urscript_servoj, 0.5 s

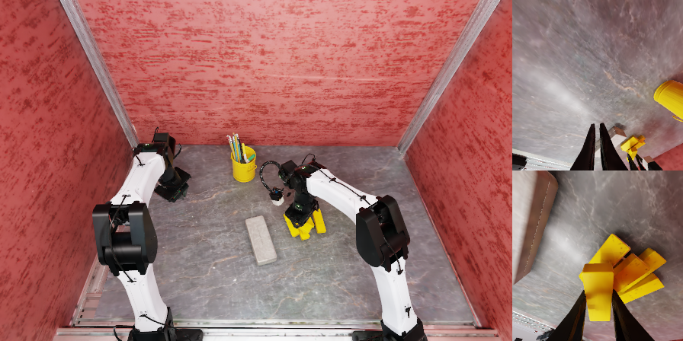R joints 32 128 106 -71 -1 -22, 352 -83 58, -4 -3 -100, 81 -58 -2, 29. L joints 3 112 98 -68 7 -53, 404 306 129, 13 -11 -99, 82 -55 17, 5. Camera -103 68 888, 63 -1 -78, 1 -100 1
servoj([0.5564, 2.2256, 1.8438, -1.2383, -0.0129, -0.3872]) # right
rq_move(173) # right
servoj([0.0567, 1.9591, 1.7090, -1.1838, 0.1217, -0.9332]) # left
rq_move(242) # left

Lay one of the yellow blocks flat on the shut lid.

servoj([0.7119, 2.2217, 1.9102, -1.2697, -0.0046, -0.6693]) # right
rq_move(192) # right
rq_move(245) # left
